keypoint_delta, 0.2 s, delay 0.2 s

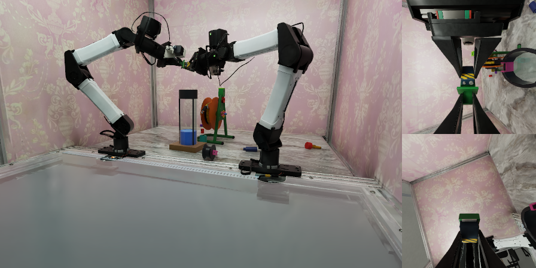R -47 -105 1084, -65 11 75, -19 94 -30, 25. L -98 -116 1079, 73 33 60, -19 94 -29, 15. Camera 273, 0 19 98, 100 0 0

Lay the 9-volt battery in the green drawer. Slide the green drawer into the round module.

R492501500517537508527489522 L500500500504486503499514494
